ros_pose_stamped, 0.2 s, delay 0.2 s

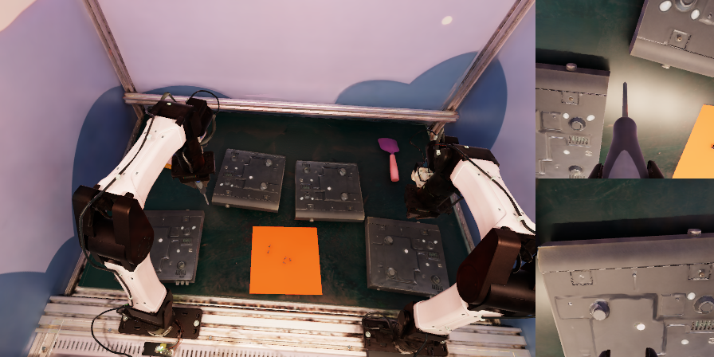R 285 -340 142, 0 0 -100, -12 -99 0, 20. L 318 238 181, -1 -2 -100, 21 -98 2, 26. Camera -92 43 851, 55 2 -84, 6 -100 2
right_pose: {position: {x: 0.2853, y: -0.3395, z: 0.1422}, orientation: {x: 0.998, y: -0.060, z: 0.000, w: 0.002}}
right_gripper: {position: 0.0200}
left_pose: {position: {x: 0.3183, y: 0.2382, z: 0.1812}, orientation: {x: 0.995, y: 0.104, z: -0.006, w: 0.008}}
left_gripper: {position: 0.0260}

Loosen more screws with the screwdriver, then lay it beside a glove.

right_pose: {position: {x: 0.2853, y: -0.3395, z: 0.1424}, orientation: {x: 0.998, y: -0.060, z: 0.000, w: 0.002}}
right_gripper: {position: 0.0198}
left_pose: {position: {x: 0.2838, y: 0.2712, z: 0.1880}, orientation: {x: 0.999, y: -0.049, z: 0.003, w: 0.007}}
left_gripper: {position: 0.0000}
